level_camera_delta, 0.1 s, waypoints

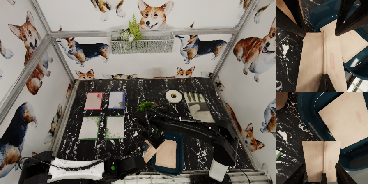R 69 772 298, -3 100 -1, 71 1 -70, 53. L 17 803 237, 50 68 53, 71 3 -70, 2. Camera 894, 0 77 64, 100 1 0

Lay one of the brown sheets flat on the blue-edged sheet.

R523487508500500495500 L498489506502498494498
